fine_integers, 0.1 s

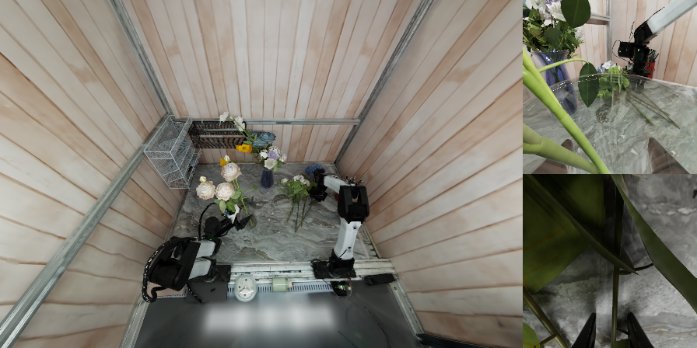R 399 -312 13, 4 -4 -100, -63 -78 0, 27. L 251 126 165, 57 -82 0, -82 -57 0, 67. Camera -110 63 897, 64 -2 -77, -3 -100 1
39887,-31229,1335,29400,-10399,804,2678,25071,12556,16529,16366,-8574,16412,6714

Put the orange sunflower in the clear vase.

39916,-31317,1135,29399,-10419,819,0,25074,12555,16530,16366,-8573,16410,2630
